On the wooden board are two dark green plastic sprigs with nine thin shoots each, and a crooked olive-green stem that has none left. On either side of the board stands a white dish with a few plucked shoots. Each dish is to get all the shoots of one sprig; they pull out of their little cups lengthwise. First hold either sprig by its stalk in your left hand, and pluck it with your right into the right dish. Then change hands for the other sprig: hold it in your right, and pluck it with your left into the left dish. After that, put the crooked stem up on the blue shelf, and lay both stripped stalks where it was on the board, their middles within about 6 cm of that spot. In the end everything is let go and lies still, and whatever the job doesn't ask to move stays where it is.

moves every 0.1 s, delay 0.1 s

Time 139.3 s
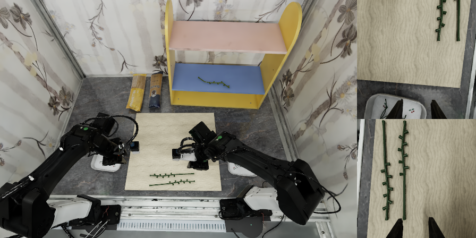C558 R506698323454589503496495600029 L438693326534594503506500400033

R539495517497500488500
R533494512497499490500
R522492504498497493500
R512494499498496496500
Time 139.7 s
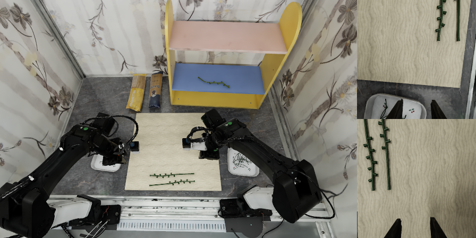C558 R518694331463593505500494600031 L438693326534594503506500400033

R507498496497497497500
R505498497497498498500
R504498498498499498500
R504498499
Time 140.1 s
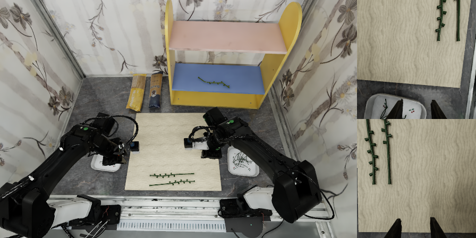C558 R519694330464593503497495600031 L438693326534594503506500400033

R503498499
R502499499
hold
hold
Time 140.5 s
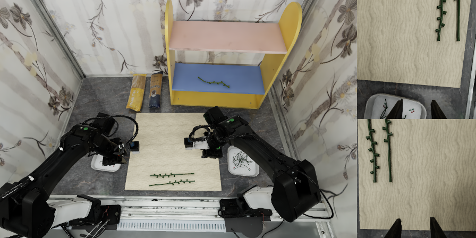C558 R519693330465594502496496600031 L438693326534594503506500400033

hold
hold
hold
hold
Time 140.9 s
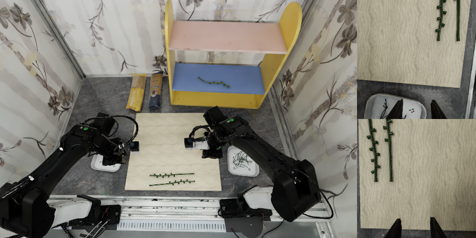C558 R519693330465594502496496600031 L438693326534594503506500400033

hold
hold
hold
hold
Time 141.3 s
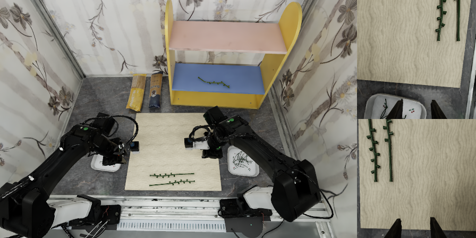C558 R519693330465594502496496600031 L438693326534594503506500400033

hold
hold
hold
hold
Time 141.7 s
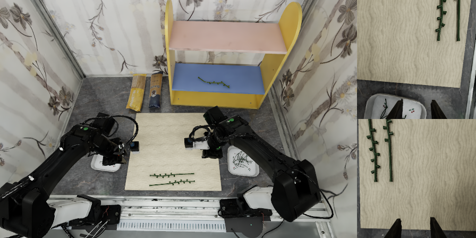C558 R519693330465594502496496600031 L438693326534594503506500400033

hold
hold
hold
hold
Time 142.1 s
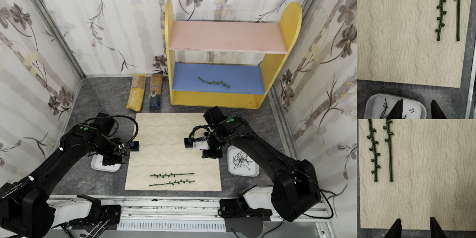C558 R519693330465594502496496600031 L438693326534594503506500400033

done
